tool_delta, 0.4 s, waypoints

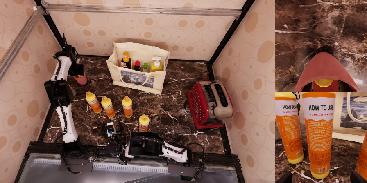R -156 894 304, -21 0 98, 98 1 21, 86. L -406 888 647, -3 98 20, 99 0 13, 38. Camera 977, 0 87 50, 100 0 0

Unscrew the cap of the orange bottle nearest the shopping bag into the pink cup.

R500500500500500500501 L487500454500494500499
